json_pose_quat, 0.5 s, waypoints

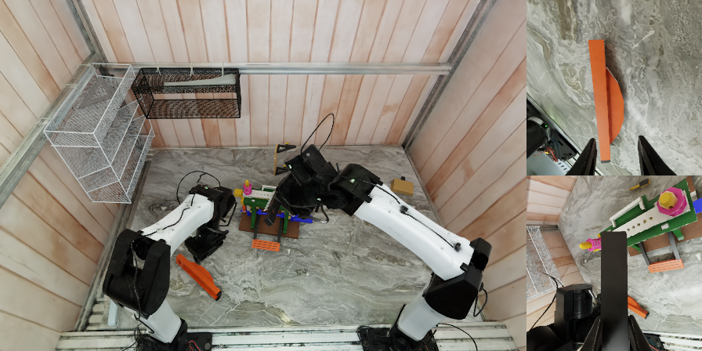R 291 16 283, 43 45 -78, -45 -64 -62, 23. L 221 241 85, -18 24 -95, 72 -63 -30, 38. Camera -123 71 887, 63 -2 -78, -2 -100 0
{"right": {"position": [0.291, 0.016, 0.283], "rotation": [0.302, -0.894, 0.300, -0.142], "gripper": 0.023}, "left": {"position": [0.221, 0.241, 0.085], "rotation": [0.148, -0.902, -0.404, 0.034], "gripper": 0.038}}

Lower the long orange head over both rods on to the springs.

{"right": {"rotation": [0.302, -0.894, 0.299, -0.142], "gripper": 0.000}, "left": {"position": [0.204, 0.245, 0.079], "rotation": [0.166, -0.894, -0.409, 0.072]}}
